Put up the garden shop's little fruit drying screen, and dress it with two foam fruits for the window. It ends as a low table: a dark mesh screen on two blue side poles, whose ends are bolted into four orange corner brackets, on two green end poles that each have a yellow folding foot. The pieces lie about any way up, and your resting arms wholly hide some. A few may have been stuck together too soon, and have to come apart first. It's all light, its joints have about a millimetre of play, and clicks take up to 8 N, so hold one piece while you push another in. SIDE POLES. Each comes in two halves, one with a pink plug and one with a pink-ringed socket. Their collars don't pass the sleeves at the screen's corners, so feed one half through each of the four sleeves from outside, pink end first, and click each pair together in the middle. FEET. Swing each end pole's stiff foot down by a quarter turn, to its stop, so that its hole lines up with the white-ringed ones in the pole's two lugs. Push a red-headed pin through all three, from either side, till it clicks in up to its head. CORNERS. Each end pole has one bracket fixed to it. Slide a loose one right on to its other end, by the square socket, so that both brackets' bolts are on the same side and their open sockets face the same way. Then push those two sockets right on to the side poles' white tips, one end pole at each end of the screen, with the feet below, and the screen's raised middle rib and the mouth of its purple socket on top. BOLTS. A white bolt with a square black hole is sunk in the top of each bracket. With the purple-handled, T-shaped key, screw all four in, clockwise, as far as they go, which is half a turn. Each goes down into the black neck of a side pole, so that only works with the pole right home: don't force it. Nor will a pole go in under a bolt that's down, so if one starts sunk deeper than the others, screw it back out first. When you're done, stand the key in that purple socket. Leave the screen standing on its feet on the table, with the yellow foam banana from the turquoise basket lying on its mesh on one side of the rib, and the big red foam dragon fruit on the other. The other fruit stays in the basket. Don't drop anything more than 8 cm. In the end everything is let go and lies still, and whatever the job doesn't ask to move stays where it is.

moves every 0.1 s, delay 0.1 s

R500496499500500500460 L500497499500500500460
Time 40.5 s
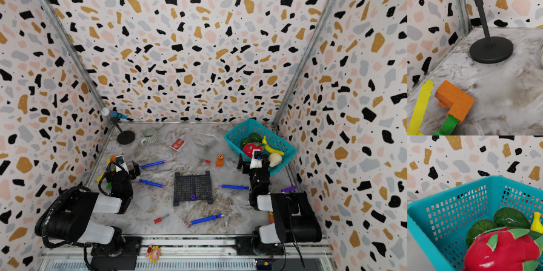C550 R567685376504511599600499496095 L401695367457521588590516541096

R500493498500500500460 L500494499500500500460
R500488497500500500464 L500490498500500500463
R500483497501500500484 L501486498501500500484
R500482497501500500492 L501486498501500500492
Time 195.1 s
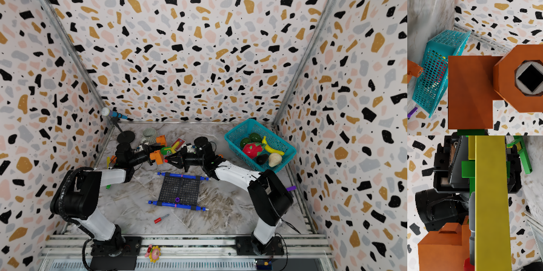C550 R464666356403522511516590460014 L457679383581513557486410540016

R501498495 L498501502
R500495496 L498501502
R500494496 L498502502
R500494496 L498502502
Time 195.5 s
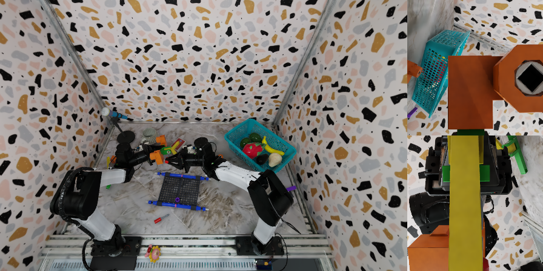C550 R464667356403522511516590460014 L457679383581513557486409540016

R500495497 L499501501
R499496498 L499501501
R499499499
hold
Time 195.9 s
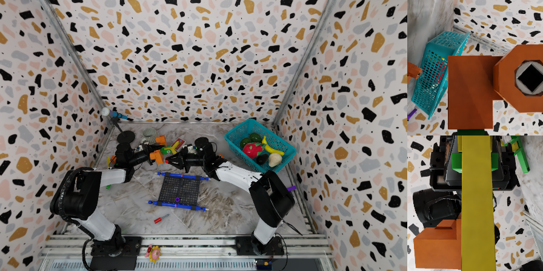C550 R464666355403522511516590460014 L456679383580513558486409540016

hold
R499500501
R499501502500499501490
R499501502
R498501502
R498501502
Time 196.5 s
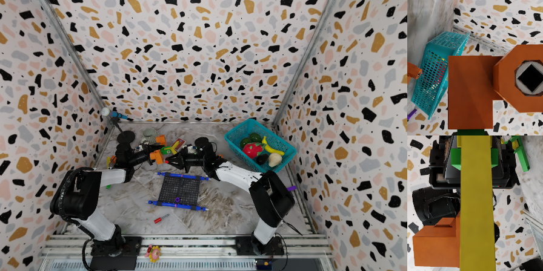C550 R464666355403522510516590460014 L456679383580513558486410540016

R498502502
R498502502
R498502503
R498502502
R498503502
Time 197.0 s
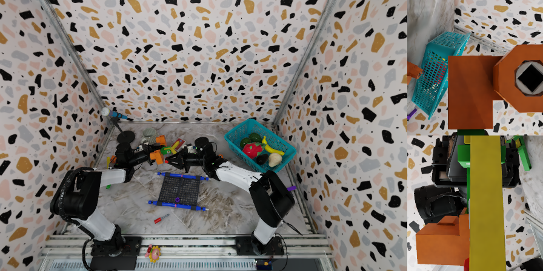C550 R464665355403521510515591461014 L456680383580513558486410541016

R499504502
R499504502
R499502501
hold
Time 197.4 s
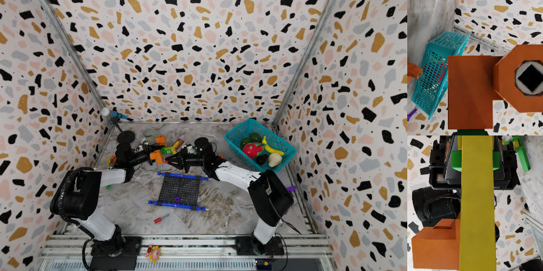C550 R464667355403521509516590460014 L456680383580513558486410541016

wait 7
R501499502500499501490
R501498504
R501499505
R501499507
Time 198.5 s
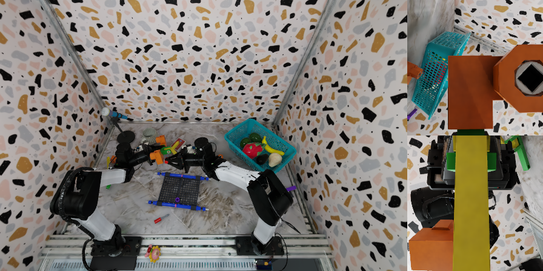C550 R464667356403521509516590460014 L456680383580513558486410541016

R501499507
R501499506500499501490
R501499505
R501499503
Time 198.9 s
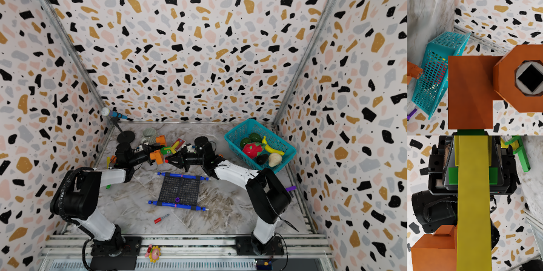C550 R464667357402520508516590460014 L456680383580513558486410541016

R501498502
R501497502
R501498502
R501498502
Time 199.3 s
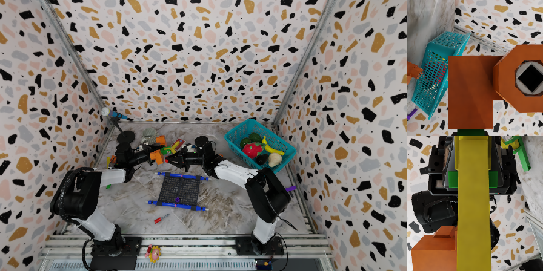C550 R464667357402520508515590460014 L456680383580513558486410541016

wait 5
R500502501499501499490
R501503502
R501504503
R501504503
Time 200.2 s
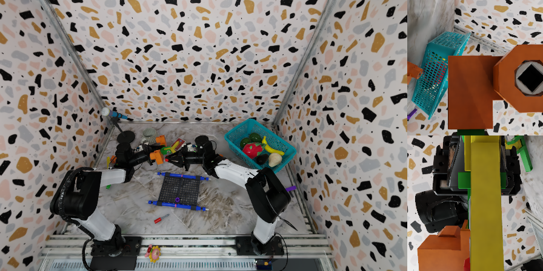C550 R464667358402520508515590460014 L456680383580513558486410541016

R500504504
R500504504
R500504505
R500505505
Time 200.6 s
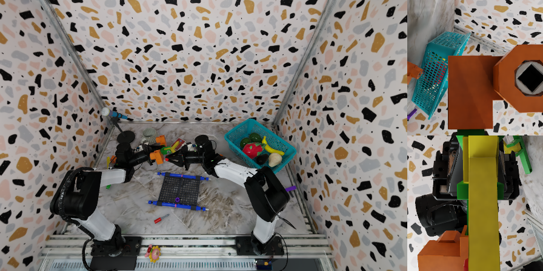C550 R464668359402520508515590459014 L456680383580514558486410541016

R500503504
R500502502
hold
hold
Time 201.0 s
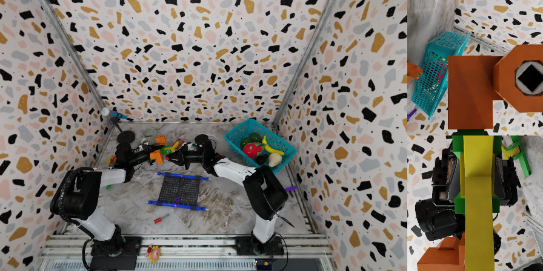C550 R464668360402520508515590459014 L456680383580514558486410541016

hold
R499502501 L500501499
R499503504 L500501499499501500490
R499504505500501499490 L501501498
R500504506 L502501497
R500503504 L502501497
R500503504 L501501498
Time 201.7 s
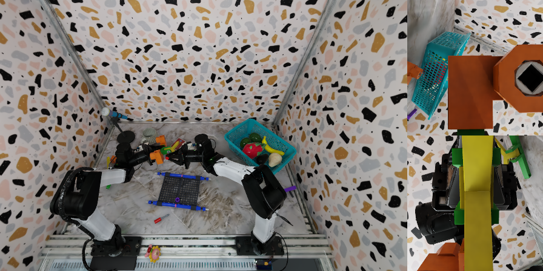C550 R464669362403520509515590459014 L456679383580513558486410541016

R500503503 L501502498
R500502501 L501502498
R500502501 L501502498
L501501498
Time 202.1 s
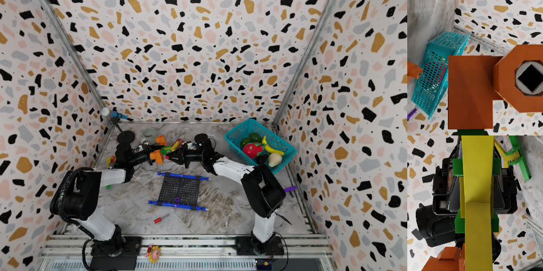C550 R463669363403521509515590459014 L456680383580514558486410541016

L501501498
L501501498
hold
hold
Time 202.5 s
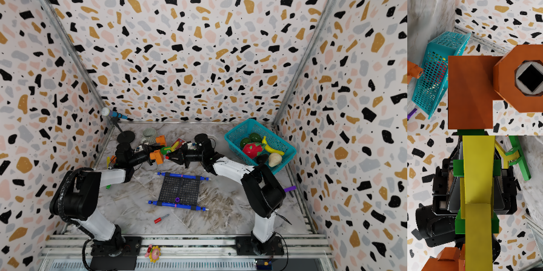C550 R463669363403521509515590459014 L456680383580514558486410541016

hold
hold
R501503504500501500490 L501500498
R501505509500502500490 L502500497500502500490
R501506510 L503499497
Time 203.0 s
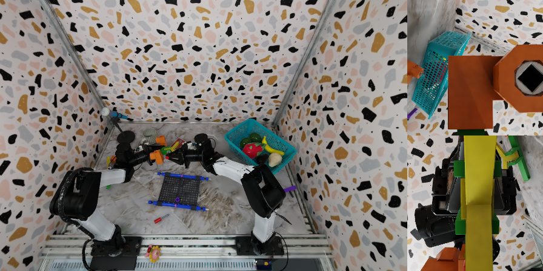C550 R463670363403521508516590459014 L456680383580515558486411542016

R501506512 L503498497
R501506513500504499490 L504497496502504499490
R502506515501505499490 L506495494502505499490
R503508517501506499490 L507494493503506499490
